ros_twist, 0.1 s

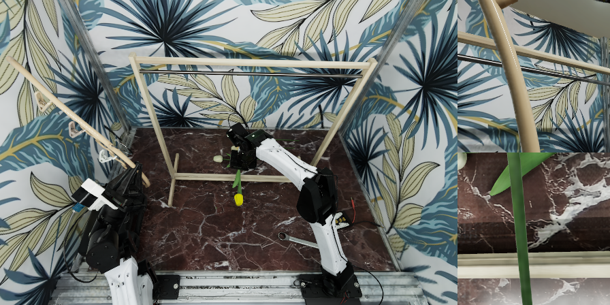R 413 -8 123, 27 11 -96, -8 -99 -14, 7. L 194 268 436, 69 -44 58, -56 -83 4, 7. Camera -109 60 881, 62 -2 -79, -1 -100 2

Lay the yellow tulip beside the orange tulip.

right_twist: {linear: {x: 0.105, y: -0.111, z: -0.001}, angular: {x: 0.31, y: 0.20, z: -1.23}}
right_gripper: {position: 0.000}
left_twist: {linear: {x: 0.000, y: 0.000, z: 0.000}, angular: {x: 0.00, y: 0.00, z: 0.00}}
left_gripper: {position: 0.000}
